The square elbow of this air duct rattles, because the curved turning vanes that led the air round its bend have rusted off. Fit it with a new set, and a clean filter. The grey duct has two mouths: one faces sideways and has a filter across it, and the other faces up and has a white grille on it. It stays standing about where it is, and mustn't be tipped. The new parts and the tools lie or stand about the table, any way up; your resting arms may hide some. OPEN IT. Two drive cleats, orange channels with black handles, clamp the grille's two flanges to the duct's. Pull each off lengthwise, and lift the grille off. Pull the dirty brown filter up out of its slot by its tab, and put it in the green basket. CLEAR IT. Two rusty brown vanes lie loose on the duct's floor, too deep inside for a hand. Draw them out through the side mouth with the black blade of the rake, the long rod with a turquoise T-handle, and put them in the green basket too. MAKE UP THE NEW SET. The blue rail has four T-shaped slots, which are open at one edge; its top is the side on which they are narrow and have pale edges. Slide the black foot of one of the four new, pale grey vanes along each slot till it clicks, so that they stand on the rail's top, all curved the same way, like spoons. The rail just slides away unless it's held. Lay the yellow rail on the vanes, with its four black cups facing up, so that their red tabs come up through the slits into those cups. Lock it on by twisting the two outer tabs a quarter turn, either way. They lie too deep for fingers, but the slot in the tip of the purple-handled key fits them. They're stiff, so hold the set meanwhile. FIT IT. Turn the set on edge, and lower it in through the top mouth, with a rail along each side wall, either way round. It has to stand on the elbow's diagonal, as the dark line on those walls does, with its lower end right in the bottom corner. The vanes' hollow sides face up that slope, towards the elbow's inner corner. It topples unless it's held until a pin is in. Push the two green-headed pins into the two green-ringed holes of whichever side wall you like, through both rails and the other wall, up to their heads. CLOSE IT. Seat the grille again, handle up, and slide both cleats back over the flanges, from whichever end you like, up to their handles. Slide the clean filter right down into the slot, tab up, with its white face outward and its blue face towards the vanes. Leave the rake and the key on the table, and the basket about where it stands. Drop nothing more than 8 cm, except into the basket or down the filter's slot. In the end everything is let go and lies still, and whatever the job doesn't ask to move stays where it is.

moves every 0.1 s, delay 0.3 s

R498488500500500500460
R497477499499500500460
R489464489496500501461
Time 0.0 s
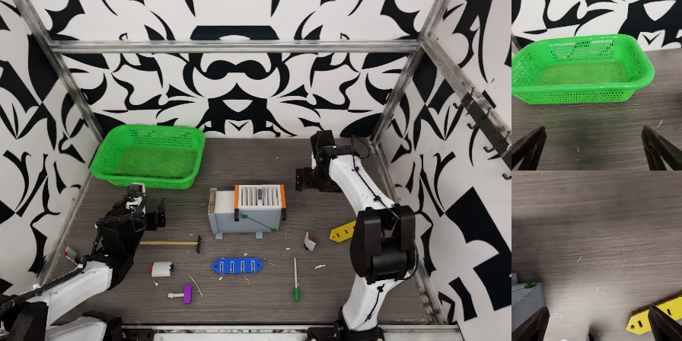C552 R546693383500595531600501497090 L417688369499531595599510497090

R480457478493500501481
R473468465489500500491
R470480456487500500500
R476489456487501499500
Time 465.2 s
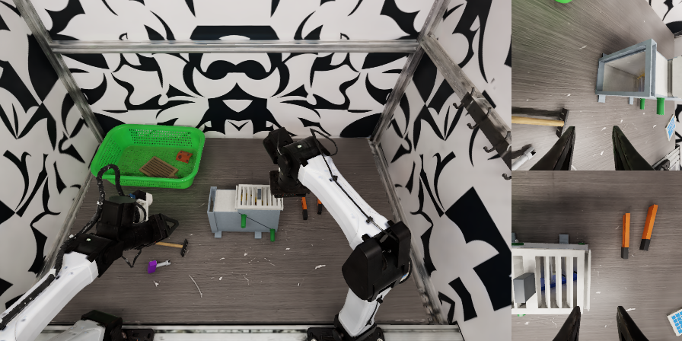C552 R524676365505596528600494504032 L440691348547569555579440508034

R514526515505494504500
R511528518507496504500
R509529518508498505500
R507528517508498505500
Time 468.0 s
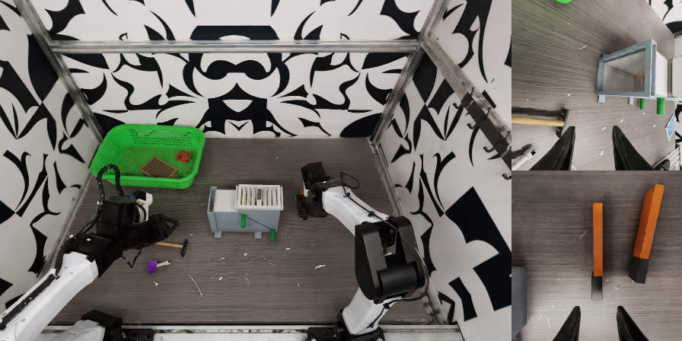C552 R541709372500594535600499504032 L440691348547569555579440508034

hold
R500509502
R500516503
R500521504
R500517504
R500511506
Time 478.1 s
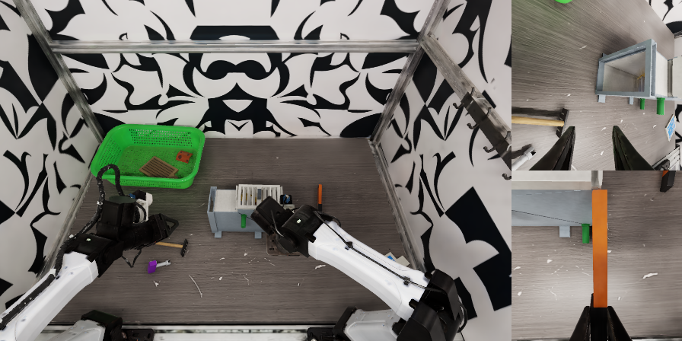C552 R518686332501594534600499499013 L440691348547569555579440508034

R500500502
R500500503
R500500503
R499499503500500501490
R499498503
R499497503501500501490
R498497503
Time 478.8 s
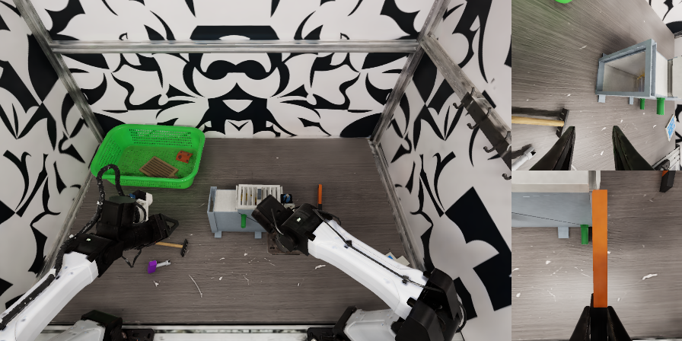C552 R518687333502594534600498499013 L440691348547569555579440508034

R498498503
R498499502
R497499502
R497498501
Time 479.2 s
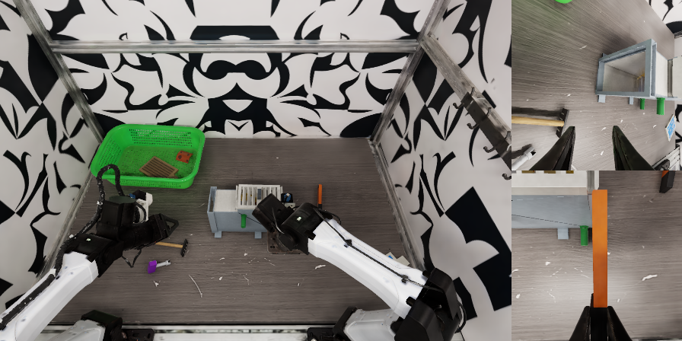C552 R518687334502594534600499499013 L440691348547569555579440508034

R496498501
R496498501
R497498503
R498497505501501501490
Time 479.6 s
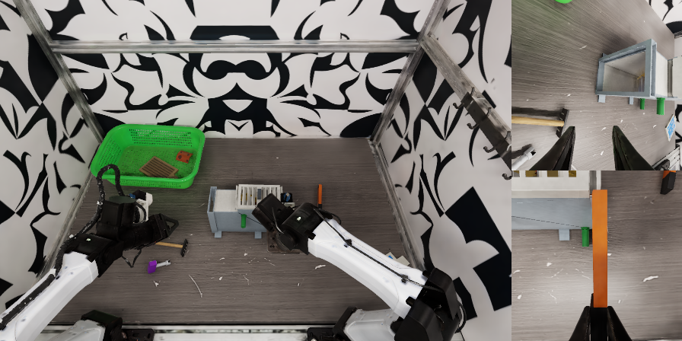C552 R518687334501594534600499499013 L440691348547569555579440508034

R498497506
R497497506
R500500500500500500490
hold
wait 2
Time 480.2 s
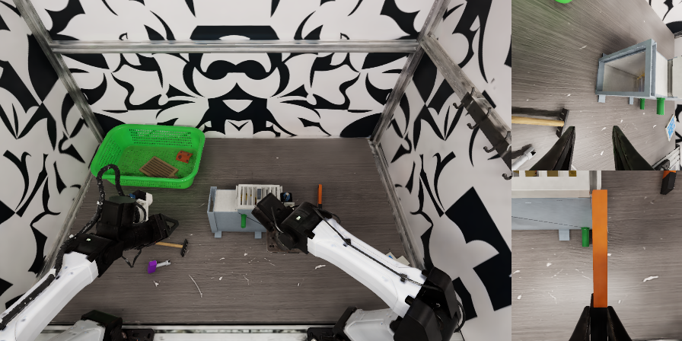C552 R518687334501594534600499499013 L440691348547569555579440508034

R499500499
R498499497
R498498496
R499498496
R500498497
R500498497
R500498497
R500498497
R500498497
R501498497
R502498498
R502498499
R501498499
R501498500
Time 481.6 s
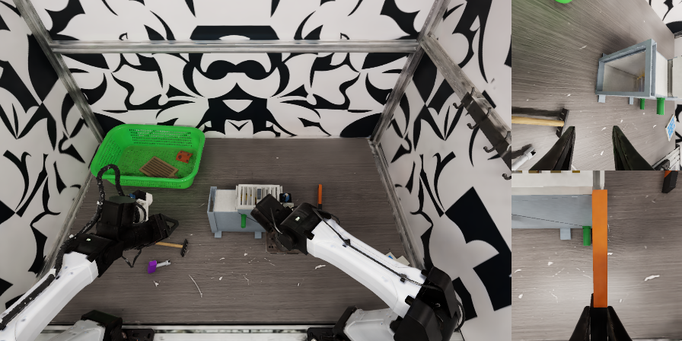C552 R517687334501594534600499499013 L440691348547569555579440508034

R501498501
R501498501
hold
hold
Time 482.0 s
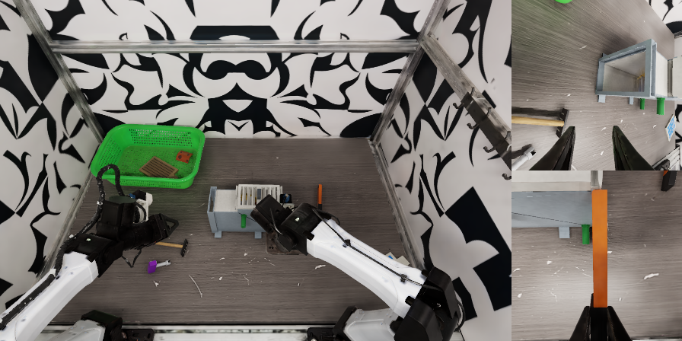C552 R517687333502594534600499498013 L440691348547569555579440508034

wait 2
R500499502
R500499504
R500499506
R498499507500501500490
R497499508
R497499508
R498501509499501500490
R498501509
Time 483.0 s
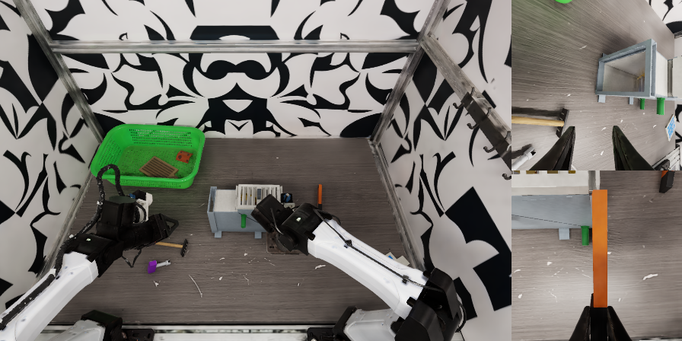C552 R518686334502594535600499498013 L440691348547569555579440508034

R497501510499501500490
R496501509
R496501508
R497501506
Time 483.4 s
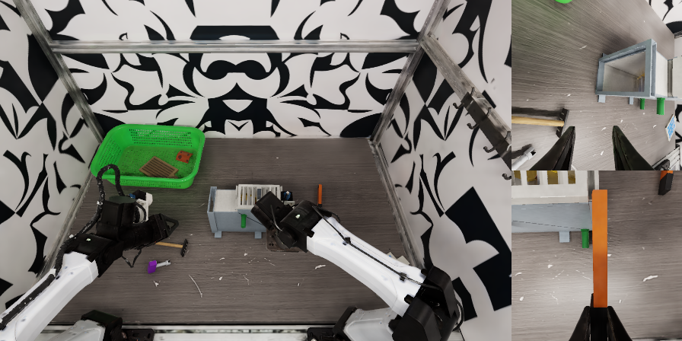C552 R518686335502594534600499497013 L440691348547569555579440508034

R497500506
R497500505
R497500505
R498501504
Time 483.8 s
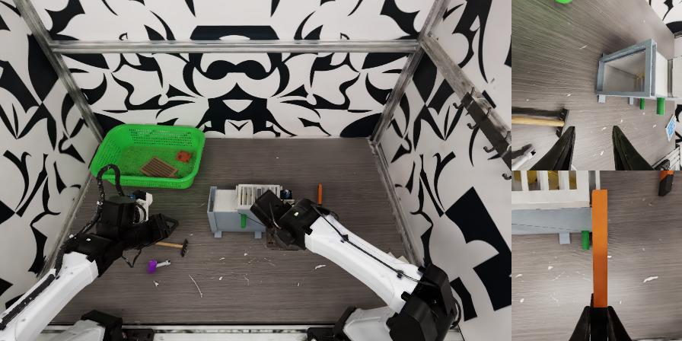C552 R517686336502594534600499497013 L440691348547569555579440508034

R498501503
R498501501
R498500501
R498500500
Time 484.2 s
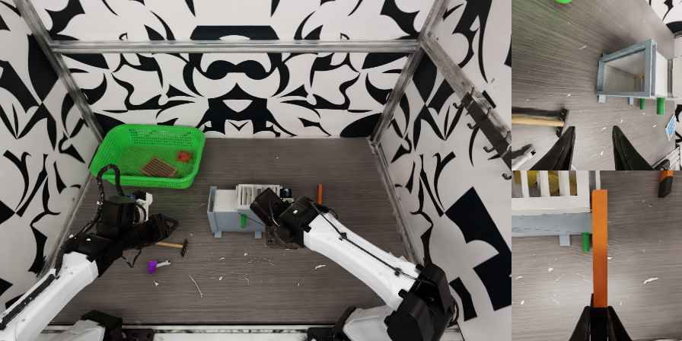C552 R517686337503594534600498496013 L440691348547569555579440508034

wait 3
R501500501501499500509
R503500503502497501500
R502500506502497501500
R502500507503498501500
R501499508503499501500
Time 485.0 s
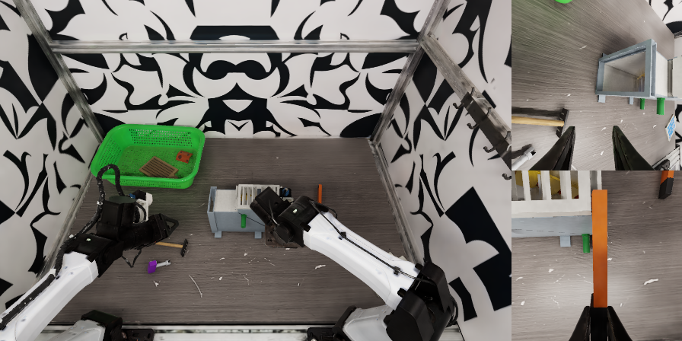C552 R517686337502594534600498497013 L440691348547569555579440508034

R501499510
R500499512503500501500
R500499511503500500500
R499499511
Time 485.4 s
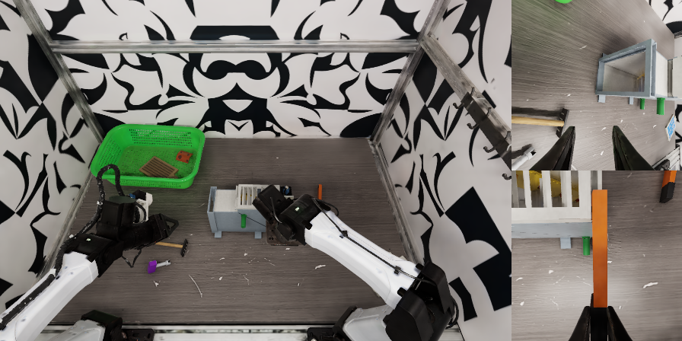C552 R518686339501594534600499499013 L440691348547569555579440508034

R500498510
R500498511
R500498511
R500498509
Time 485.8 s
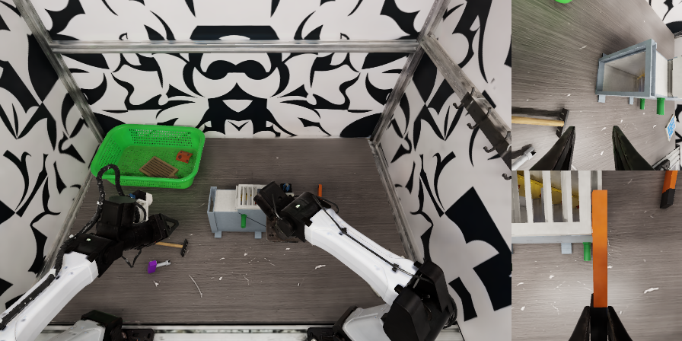C552 R517686342501594535600500498013 L440691348547569555579440508034

R500498510
R500498510
R499498511
R499498511
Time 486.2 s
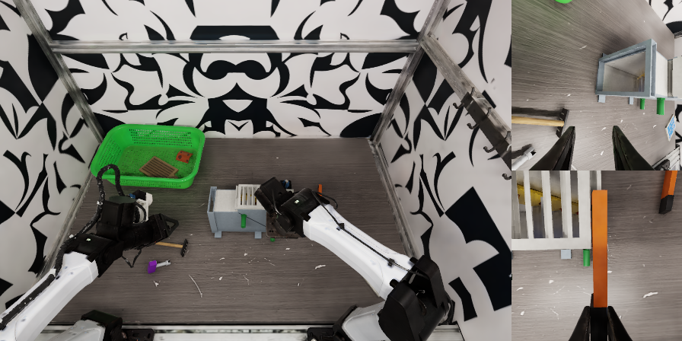C552 R518686344501594535600499498013 L440691348547569555579440508034

R499498509
R499498510
R499498510
R499498511
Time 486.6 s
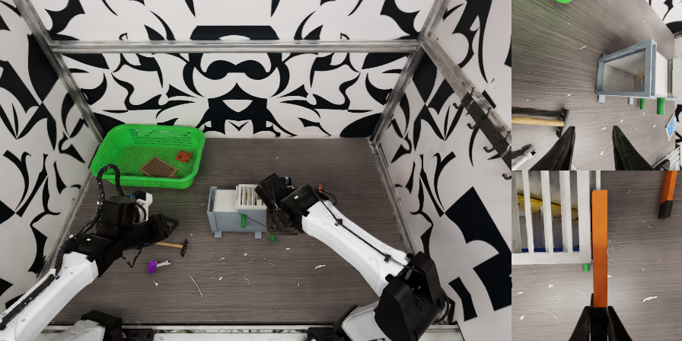C552 R518686347502594535600499498013 L440691348547569555579440508034

R499498511
R499498509
R499498510
R499498510
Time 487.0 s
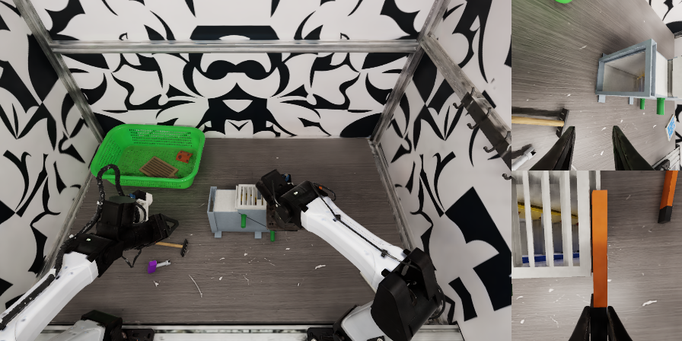C552 R518686350502594535600499498013 L440691348547569555579440508034

R499498511
R499498509
R499498508
R499498507
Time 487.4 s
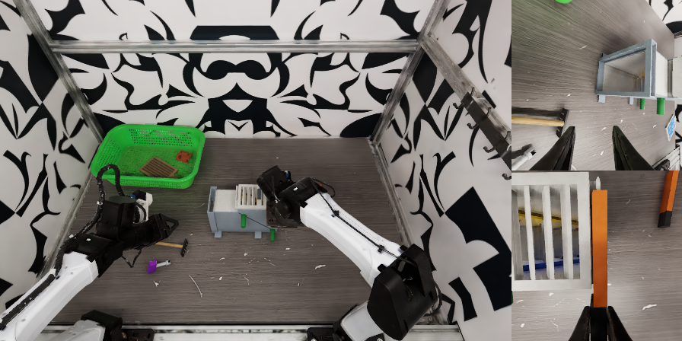C552 R518686352502594535600499498013 L440691348547569555579440508034

R499498508
R499498508
R499498509
R499498509
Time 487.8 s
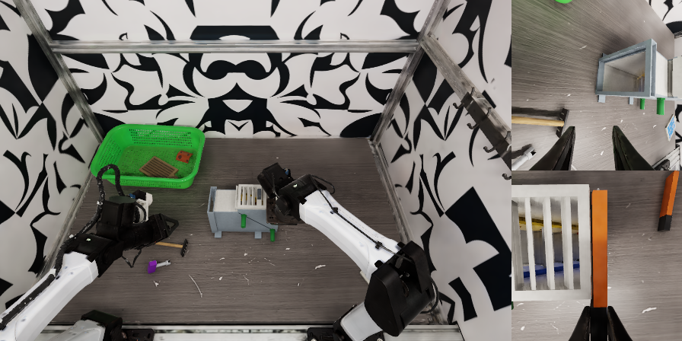C552 R518686354502594535600499499013 L440691348547569555579440508034

R499498507
R499498507
R499498507503500501500
R499498507503500501500
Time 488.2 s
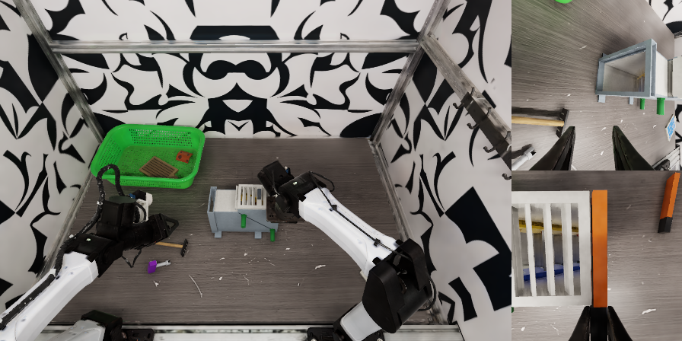C552 R518686354501594534600499499013 L440691348547569555579440508034

R499498507503501501500
R499498507503501501500
R499498507503501501500
R499498507503501501500
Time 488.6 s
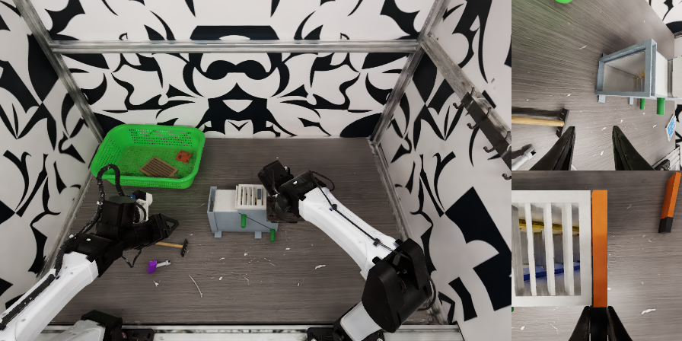C552 R518686354501594534600499500013 L440691348547569555579440508034

R500500500500500500500
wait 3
R500500500500500500519
R500500500500500500519
R501501497499500499511
R503503492497499498500
R503503492497499498500
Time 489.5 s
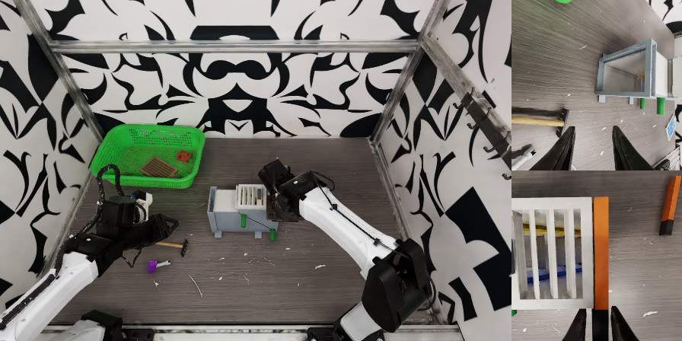C552 R517686357499593537600501499031 L440691348547569555579440508034

R503503493497500498500
R502493490497499498500
R502483488497499498500
R504474491
R505472493498501499500
R516480502497503498500
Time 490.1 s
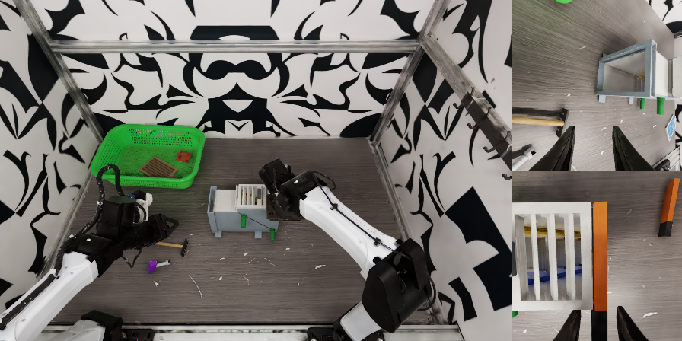C552 R518684356500593536600500499031 L440691348547569555579440508034

R527489512495505497500
R531498516494505497500
R532509518493504497500
R528515517494501499500
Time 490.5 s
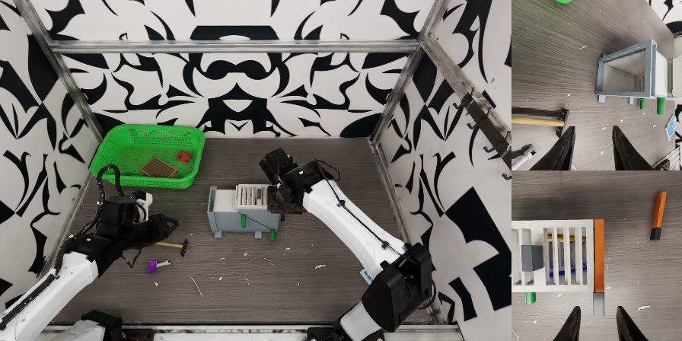C552 R519675357500593537600501498031 L440691348547569555579440508034

R526517519495500500500
R525522521497500501500
R522526522
R520529521499499503500
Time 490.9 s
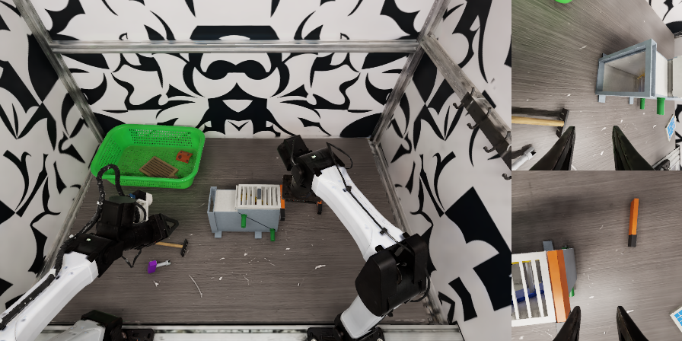C552 R532678366508594532599496489031 L440691348547569555579440508034

R519535517499498503500
R518539516499498503500
R517540514500498503500
R515539513501498503500
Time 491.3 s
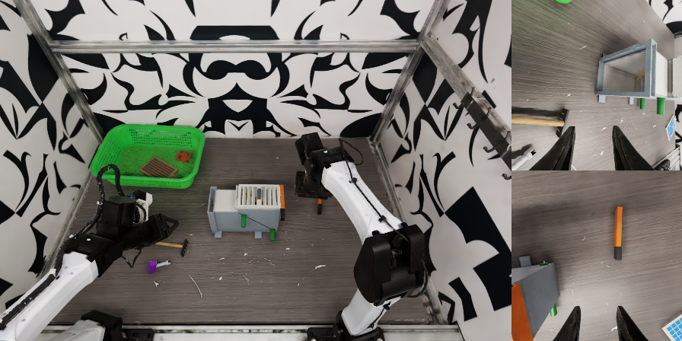C552 R541684372509595531599495487031 L440691348547569555579440508034

R513536510502498504500
R509531508503498504500
R506525507503498504500
R503520506502498503500
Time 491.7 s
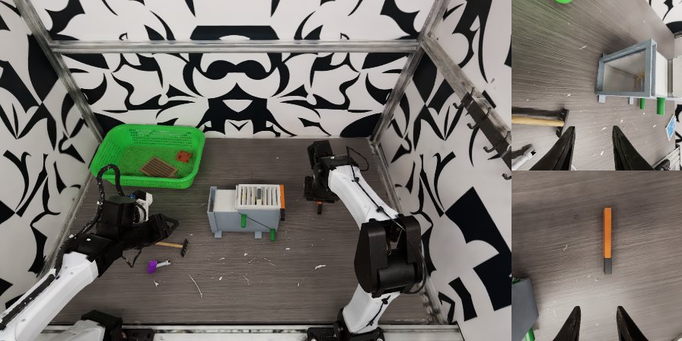C552 R549696375509595530599495485031 L440691348547569555579440508034

R501518504502498503500
R500517501501498503500
R500517499500499503500
R500516499500499503500
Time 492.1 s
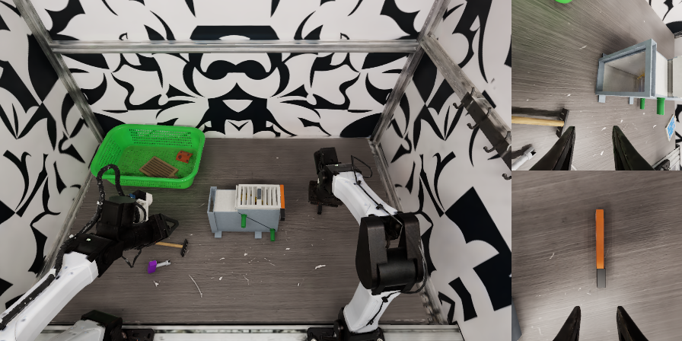C552 R552702377509594533599496485031 L440691348547569555579440508034

R500515499500499503500
R501516497500499503500
R501516497500499503500
R499513497499499503500
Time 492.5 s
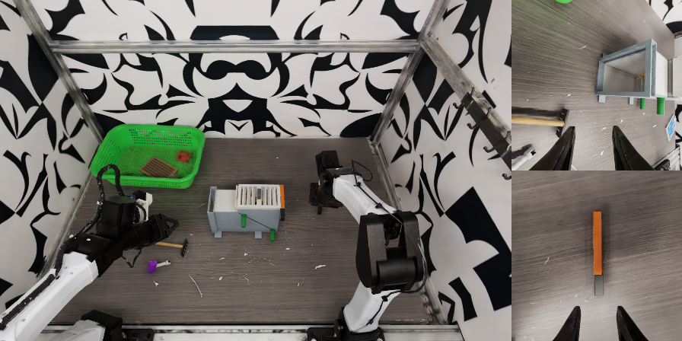C552 R554705378509593534599496485031 L440691348547569555579440508034

R497509498499499504500
R496507498499499504500
R496507497499499503500
R496507497499499503500
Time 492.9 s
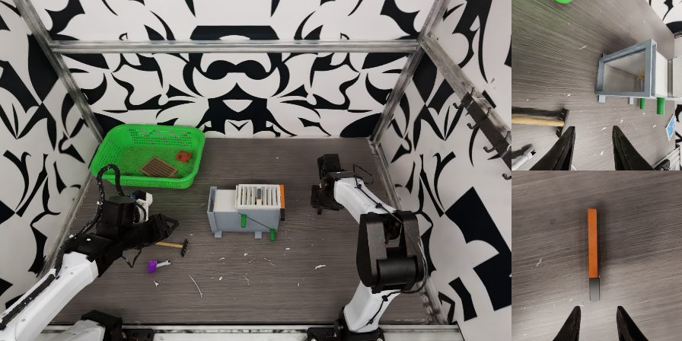C552 R555707378509593535599496485031 L440691348547569555579440508034

R496507496499499503500
R497507496498499503500
R498505497
R499502499
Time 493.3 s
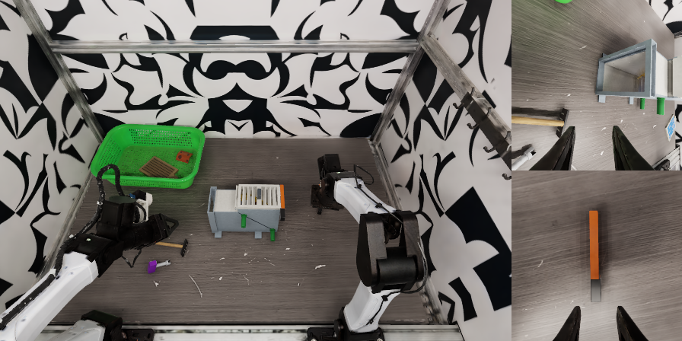C552 R555708378508593535599497485031 L440691348547569555579440508034

hold
hold
hold
R500509501500499499500
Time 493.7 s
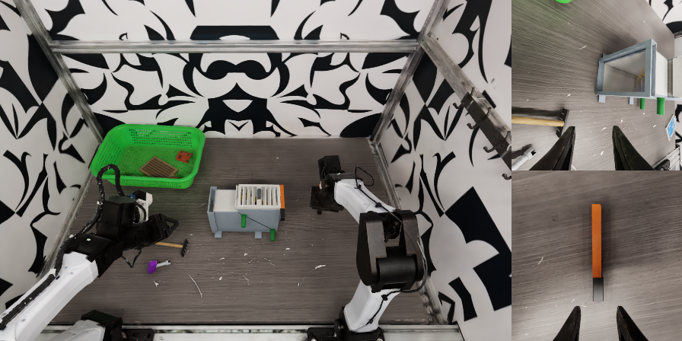C552 R554709377506594534599499486031 L440691348547569555579440508034

R500517502
R499522503499499498500
R499517503
R499511506
R501507506
R501508506
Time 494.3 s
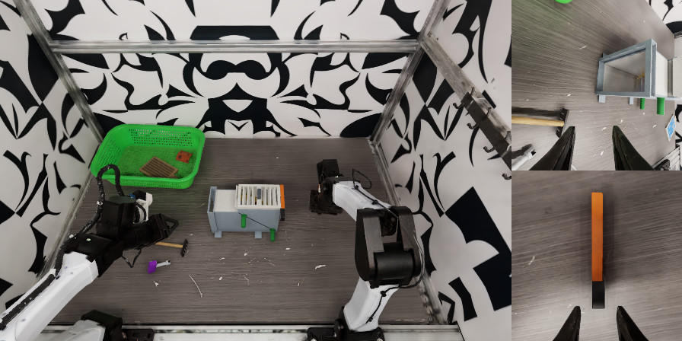C552 R554715377506595532599498486031 L440691348547569555579440508034

R501509504
R501509504
R501508504
R502507504
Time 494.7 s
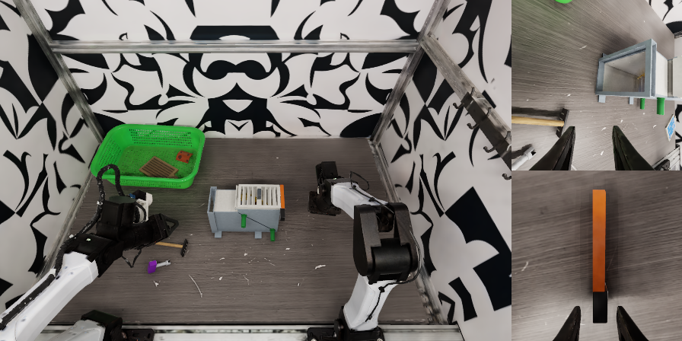C552 R554718378506594533599498487031 L440691348547569555579440508034

R502505503
R501502502
R501500501
R501500501
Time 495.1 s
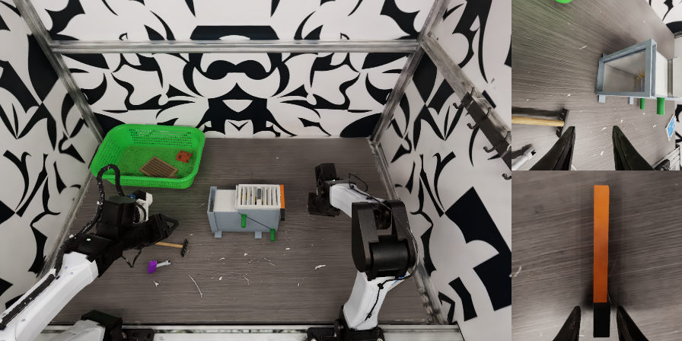C552 R554721379506594533599498487031 L440691348547569555579440508034

hold
hold
R502500500500501499469
R501500500500501499469
R501501500500501499488
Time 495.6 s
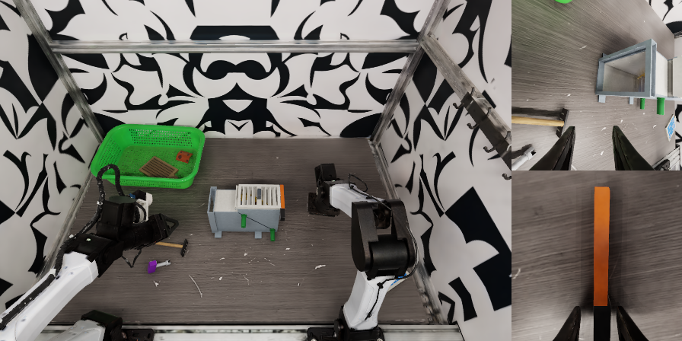C552 R554721379506594533599498487031 L440691348547569555579440508034

R501501500500501499488
R501500500500501499488
hold
hold
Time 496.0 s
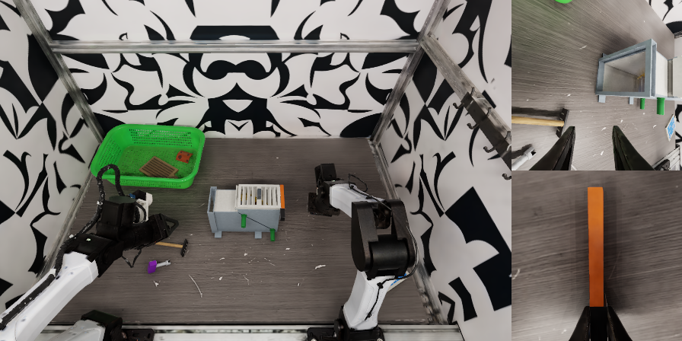C552 R554721379506594533599498487013 L440691348547569555579440508034

hold
hold
hold
R495487503500500501490
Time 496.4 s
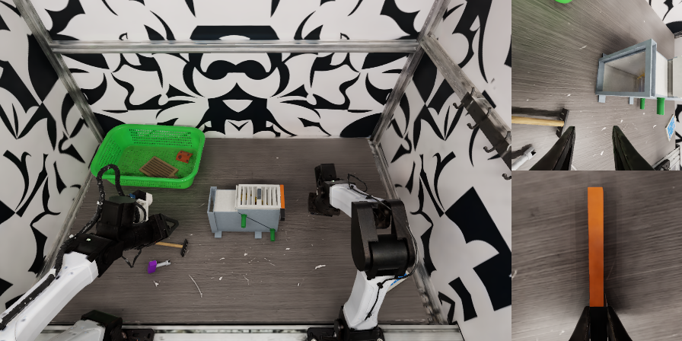C552 R555721379507594533599497487013 L440691348547569555579440508034

R490475507500499502490
R483454511500500503490
R476438516501500504490
R467430512501500504490
R464431503500500505490
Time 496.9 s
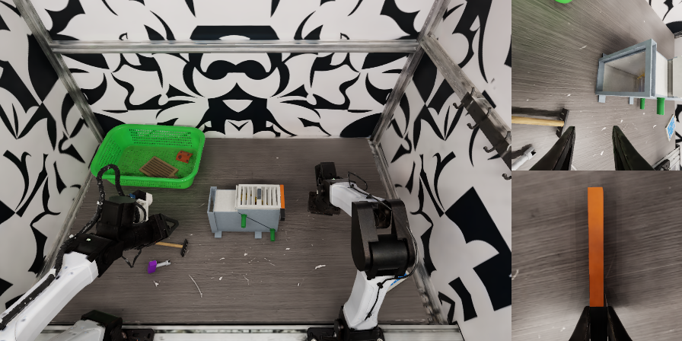C552 R554718380507594532599497486013 L440691348547569555579440508034

R460436491498501504490
R458439484498501504490
R454442478498502504490
R453445475499503503490
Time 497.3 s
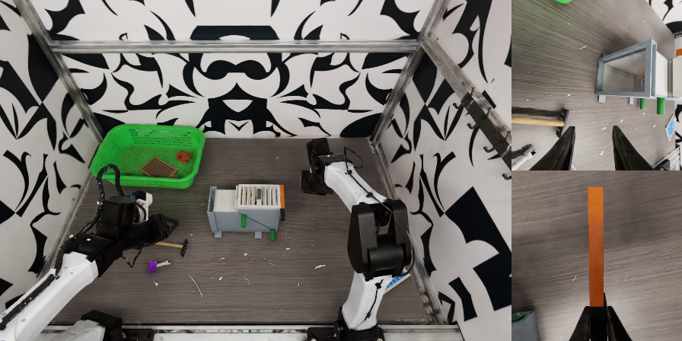C552 R543697388504593536599502486013 L440691348547569555579440508034

R458454472499503503490
R464462472499503502490
R469469472499504502490
R482475480500504501490
